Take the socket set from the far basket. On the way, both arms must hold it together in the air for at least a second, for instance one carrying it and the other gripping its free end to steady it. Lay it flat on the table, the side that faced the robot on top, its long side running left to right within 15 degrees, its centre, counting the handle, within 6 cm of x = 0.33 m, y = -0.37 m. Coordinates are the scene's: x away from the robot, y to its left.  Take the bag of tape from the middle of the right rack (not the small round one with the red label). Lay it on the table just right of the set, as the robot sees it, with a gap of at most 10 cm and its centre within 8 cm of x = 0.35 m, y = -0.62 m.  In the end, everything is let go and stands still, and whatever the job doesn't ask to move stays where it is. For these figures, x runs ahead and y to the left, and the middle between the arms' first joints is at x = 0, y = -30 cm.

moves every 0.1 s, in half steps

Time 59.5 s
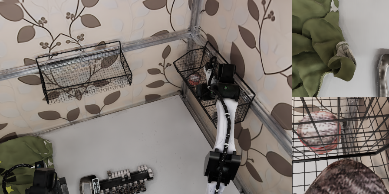C548 R559711446487570570598499520080 L403750357480580556594500533093

R501516498494500500495
R501516498494500500495
R501508498496500501506
R501500496497500501500
R501488496501500503500
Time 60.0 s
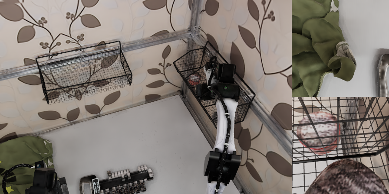C548 R559711446487570570598499520080 L403750357480580556594500533093

R500476494503500503500
R501460492510500503500
R501444490513500504500
R501422485522500505500
R501398484529500507500
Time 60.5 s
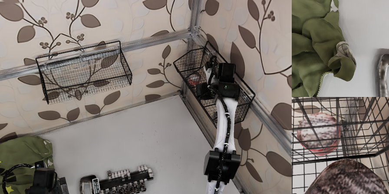C548 R559710446486570570598499520080 L403750357480580556594500533093

R497376482539498509500
R494352479548500509500
R490344478550500508500
R485338474550500508500
R487360475542498505500
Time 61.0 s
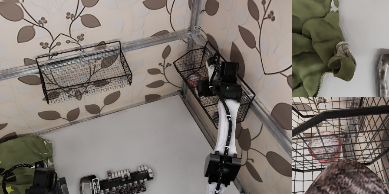C548 R559702446484562577598501519080 L403750357480580556594500533093

R491384476535498503500
R492396479531498502500
R495400477531498502500
R495400477531498502500
R495400477531500502500
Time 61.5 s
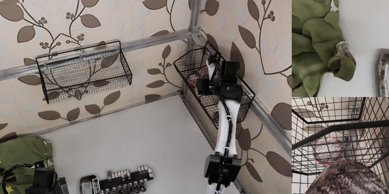C548 R558699446483559579598502520080 L403750357480580556594500533093

R495408477527500500500
R497428482521500500500
R501460492513500500500
R501496503
R502520507
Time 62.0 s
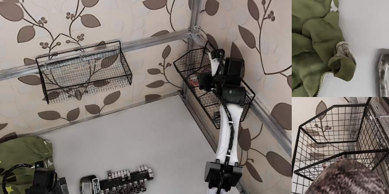C548 R557685443483547586598499520080 L403750357480580556594500533093

R502526507491500501500
R502524507493500502500
R502520507494500500500
R502520507494500500500
R503520505494500500500
R503518505494500500500
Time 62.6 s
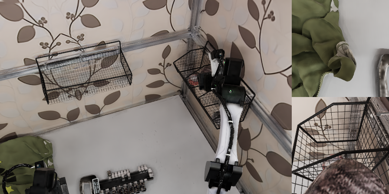C548 R557687443483548586598499520080 L403750357480580556594500533093

R501514503
R500508500
hold
R501492496
R501490498
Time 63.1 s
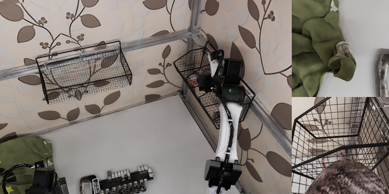C548 R557689444482551584598501520080 L403750357480580556594500533093

R501490498
R501492498
R501496498
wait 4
R478496489498496499500
R454494479496492499500
R423494460493486496500
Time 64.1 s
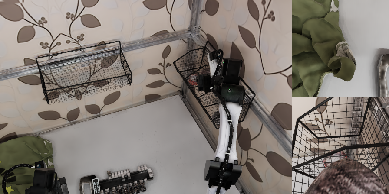C548 R555689443481552583598501522080 L403750357480580556594500533093

R392488444491480495500
R379486427491480495500
R380490415491484495500
R390506412491494495500
R396522413489500496500
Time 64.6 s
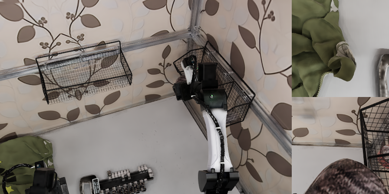C548 R532688432472556578593498536080 L403750357480580556594500533093

R421552426490506497500
R443570442492510498500
R476602458496512499500
R492610472500512500500
R499620479504510501500
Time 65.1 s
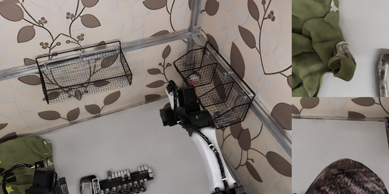C548 R520712415475568568593498536080 L403750357480580556594500533093

R497616482508508502500
R493612483510506503500
R492610485510504503500
R493608489510504503500
R494610494510504503500
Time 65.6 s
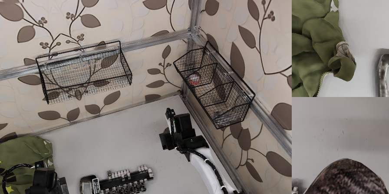C548 R520742407477573565594498535080 L403750357480580556594500533093

R494610500510504503500
R494610504510504503500
R495608509511502504500
R494612511510502503500
R494612511508502502500
